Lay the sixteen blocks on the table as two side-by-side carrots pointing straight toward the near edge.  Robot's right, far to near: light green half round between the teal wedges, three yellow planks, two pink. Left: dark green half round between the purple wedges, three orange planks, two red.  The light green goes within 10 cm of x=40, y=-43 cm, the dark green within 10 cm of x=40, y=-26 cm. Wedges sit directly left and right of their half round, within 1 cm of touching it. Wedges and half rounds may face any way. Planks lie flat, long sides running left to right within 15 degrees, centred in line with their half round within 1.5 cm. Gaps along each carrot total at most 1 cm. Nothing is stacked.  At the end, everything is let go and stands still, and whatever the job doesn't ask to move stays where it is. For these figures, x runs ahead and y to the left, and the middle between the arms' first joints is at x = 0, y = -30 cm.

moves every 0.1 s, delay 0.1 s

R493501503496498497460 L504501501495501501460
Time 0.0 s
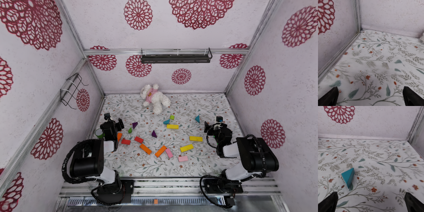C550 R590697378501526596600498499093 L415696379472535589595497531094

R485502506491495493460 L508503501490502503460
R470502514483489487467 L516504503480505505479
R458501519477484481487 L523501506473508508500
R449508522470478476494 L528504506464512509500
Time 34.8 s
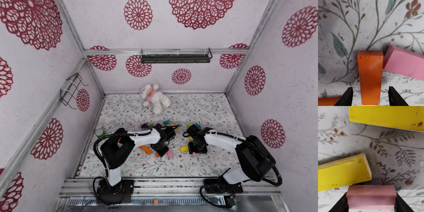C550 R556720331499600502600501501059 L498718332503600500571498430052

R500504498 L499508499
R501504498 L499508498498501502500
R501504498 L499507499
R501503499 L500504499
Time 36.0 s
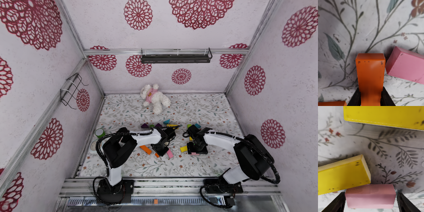C550 R556721331500600500600500499072 L498720332501600498571498430028

R499450501 L500450501
R498436503 L501435501
R502450503500493500482 L496445505501504499500
R507471501498487498482 L489462507500507500500
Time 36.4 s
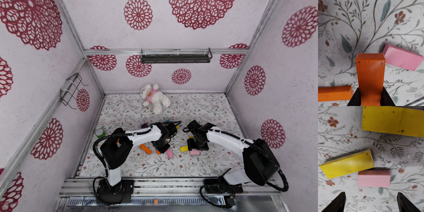C550 R554708333498600504600502500068 L500708333502600499571498430028

R511491504496473496491 L480484516498514503500
R512497513497463496500 L475493527498519503500
R510498526499451498500 L476495540500525501500
R509497533500443499500 L476498546500531501500
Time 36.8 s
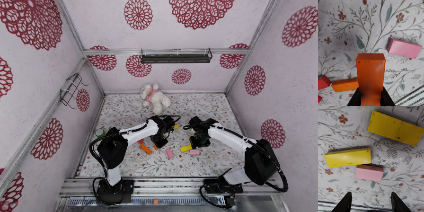C550 R557705335500600500598500522055 L496702340501600498562498422028

R509497535501437499500 L476500548500534501500
R508497536501434500500 L476499549501536501500
R508498536501432500500 L476499548501537501500
R507498537501432500500 L476498548501538501500
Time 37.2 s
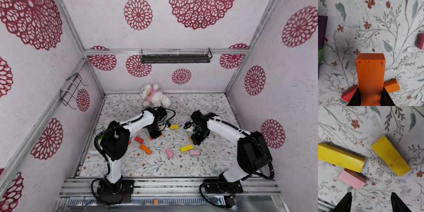C550 R560705344500600499571501570055 L488704356500600498538498407028

R506499532501440500500 L479499541501534501500
R505499527501448501500 L481499533500529501500
R503498517501464501500 L487498517499520501500
R501497511501478501500 L493497507499513501500
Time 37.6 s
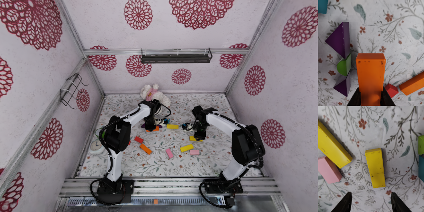C550 R564706352501600500525500597055 L483705369500600499509499400028

R499496506501488501500 L496497501499507501500
R499496505501493501500 L497496500499504501500
R499496506501496501500 L497496500
R499496505501497501500 L498496501
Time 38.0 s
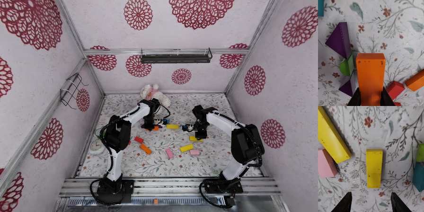C550 R564706353501600500512500599055 L482705370499600498501498400028

R499497504 L498498501
L498499501
L498500500
L498500500
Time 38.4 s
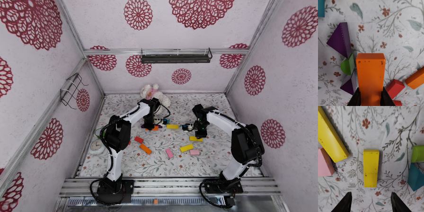C550 R564705354500600501510499600055 L482704370499600498499498400028

hold
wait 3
R500513500 L500513501
R500527500 L500526502501499500500
R500539499 L500538502
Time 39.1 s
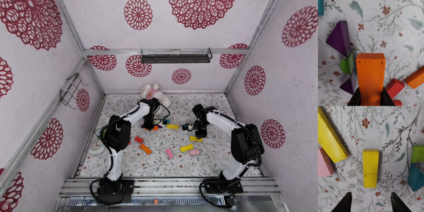C550 R564706355500600501510499600055 L482704370499600498500498400028

R500545498 L499545501
R499537501 L501537503
R498527504 L502528505503499498500
R497515504503501501500 L503515505503499498500
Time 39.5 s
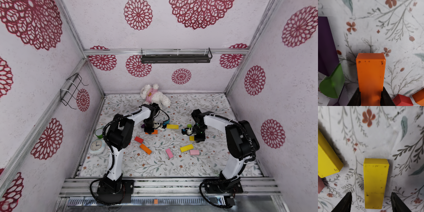C550 R565718353501600498510502599055 L481716369497600496500496400028

R498509502 L502509504502499498500
R499506500 L501506502
R499505498 L500506500
R500505496 L500505498
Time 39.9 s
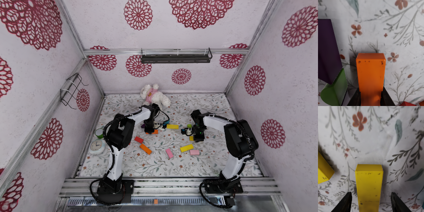C550 R564720355500600501510499600055 L481718371499600499500499400028

R500505496 L501505498
R500505496 L500505497
R500503497 L501503498
R500502499500500500468 L501502498500499500514
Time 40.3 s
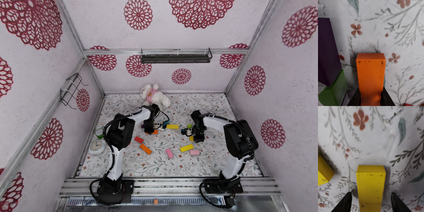C550 R564721355500600500510499599055 L481719371499600499500499400028

R500501499500500500468 L501501499500499500514
R500500499500500500483 L501501499500499500510
R500500499500500500494
R500500499500500500494
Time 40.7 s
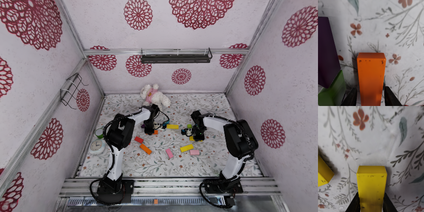C550 R564721355500600501511499599029 L481719371499600499501499400041

R500500499500500500494
R500485499 L501485499
R500470499 L500470499
R500450500 L500450500
R499433503 L501433502
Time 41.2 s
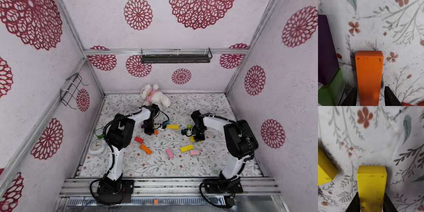C550 R565719354501600498511502599030 L481717370498600497502497400041

R497441506502499501490 L499438492502506499512
R497460503500498501490 L495450478501511499512
R495482504498496500504 L489470457499522500507
R492493509497495499500 L487485444498531501500
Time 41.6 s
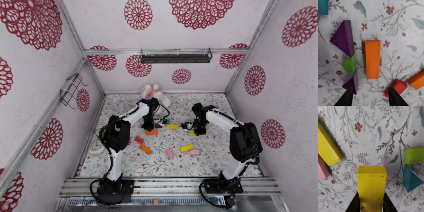C550 R563705357500600502511498599030 L481703370499600500498500400052

R487497520499493500500 L487496433499542501500
R485499526499491500500 L490498433502548499500
R485499524500491500490 L494500445504545497500
R486498520500491500490 L497501459505539496500
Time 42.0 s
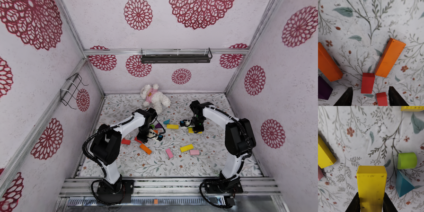C550 R560706363500600500507500600030 L475704346495600495462493408053

R491496510500493500504 L502500482505526496500
R495495504500495500500 L503498495504516497500
R497494501500496500500 L505494504504509497500
R497494501500497500490 L504494503503505497500
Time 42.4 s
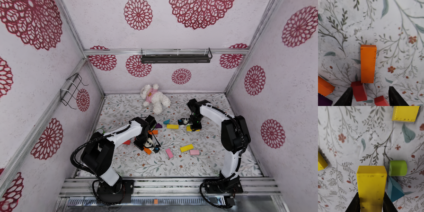C550 R558707367500600500504500600030 L474705338496600497441495419053

R497494501500497500490 L503494502502504498500
R497493501500497500504 L502494501502503498500
R497494502 L502494500502502498500
R498497501 L502494500
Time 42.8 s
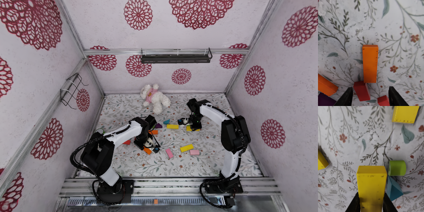C550 R558706367500600500502500600030 L475705339497600499438497421053

L501497500
R500501499500500500490
hold
R500500500500500500504
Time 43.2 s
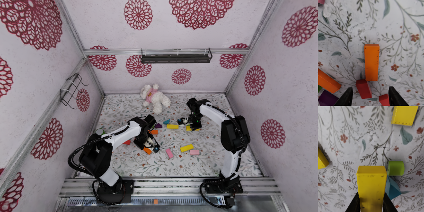C550 R558705367500600500501500600030 L475704339499600500438499422053

hold
R500513500 L501514499
R500526500500501500490 L501528500499500501500
R500538500 L501539499
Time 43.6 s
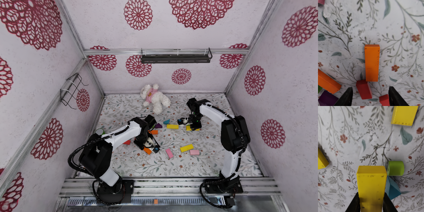C550 R558706367500600500501500600030 L475705339499600500437500422053

R500544501500501501504 L501543502
R498536504 L503536504
R497526507504501502500 L504527506
R497514508504501502500 L504516507
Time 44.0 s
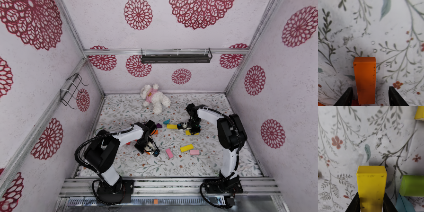C550 R558718365501600497501503600030 L475717337497600498437496422053

R498507506503501501490 L503509505
R499504504 L501506503
R499504502501501501504 L499505501
R500503501 L499505499
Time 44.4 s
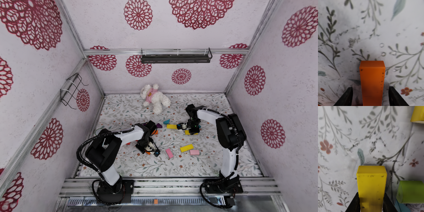C550 R558720367500600499501501600029 L476718339499600500437500422053

R500503501 L498505499
R500503499500501500490 L498505499
R501503499500501500504 L498503499
R501502499500500500514 L499502499499500500468
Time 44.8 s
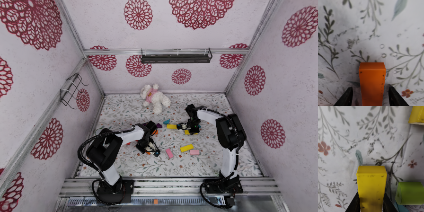C550 R558721367500600500501500600030 L476719339498600500437499422053

R500501499500500500514 L499500500500500500468
R500500500500500500509 L499500500500500500483
L499500500500500500494
L499500500500500500494
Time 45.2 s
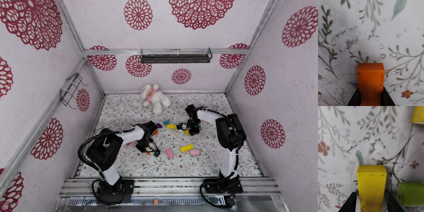C550 R558721367500600500501500600042 L476720339498600499437498422028

L499500500500500500494
R500485500 L500485500500500500504
R500470500 L500470499
R500450500 L500451499
R500434502 L502434502
R493443503502501501512 L503445502501495499500
R487458502501502500512 L502465499499490501500
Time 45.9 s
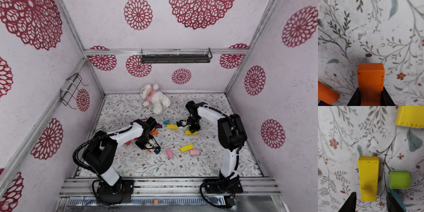C550 R557711369500600500501500600045 L477707341499600501437501422028

R471480504499503500507 L504487498496479502500
R458492509498504500500 L509495503497470501500
R445501517499506500500 L517498510498461500500
R439504521499508500500 L522499514500454499500
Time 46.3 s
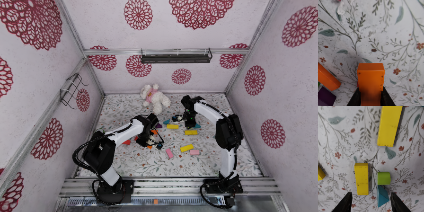C550 R546704373499600502501498600054 L478703341498600499453498412028

R447502518499509500500 L521498514500456499500
R457500515499508500500 L519498513501461499500
R480498505498507499500 L513496510501473499500
R495497499498505498500 L508495506502484499500
